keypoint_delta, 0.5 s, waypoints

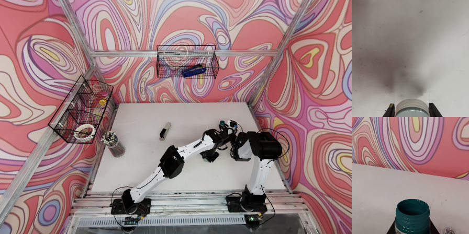R 314 803 584, -39 4 92, 92 2 38, 32. L 188 862 372, -1 100 -1, 70 0 -71, 34. Camera 892, 0 77 64, 100 0 0

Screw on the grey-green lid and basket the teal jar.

R349496482540507517481507490 L378394552526496546520502448
